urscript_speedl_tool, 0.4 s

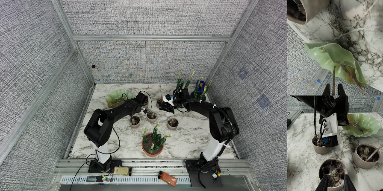R 129 719 486, -94 35 3, 3 0 100, 24. L -100 759 531, -33 71 62, -37 51 -78, 11. Camera 876, 0 77 64, 100 -1 0

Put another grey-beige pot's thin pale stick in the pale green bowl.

speedl(in_tool([0.002, -0.001, 0.000, 0.00, 0.01, 0.00]), a=5) # right
rq_move(190) # right
speedl(in_tool([0.001, 0.016, 0.012, -0.05, -0.01, 0.02]), a=5) # left
rq_move(240) # left
